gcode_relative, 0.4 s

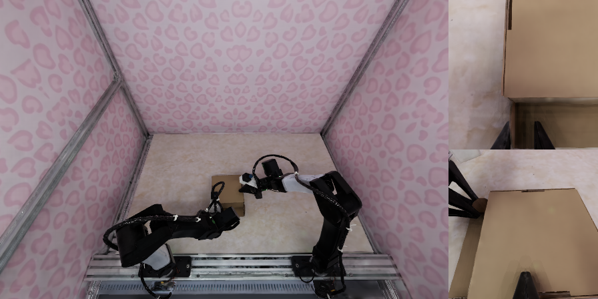R 309 -15 65, -1 85 -52, 100 1 0, 0. L 215 111 28, 64 3 -77, 4 -100 0, 23. Camera -113 73 892, 63 0 -77, 0 -100 0

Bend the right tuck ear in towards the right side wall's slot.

T1 G91 G1 X0.0 Y0.0 Z0.4
T2 G91 G1 X-0.9 Y-1.2 Z-0.2 A0.0 B0.0 C0.0 S21.8
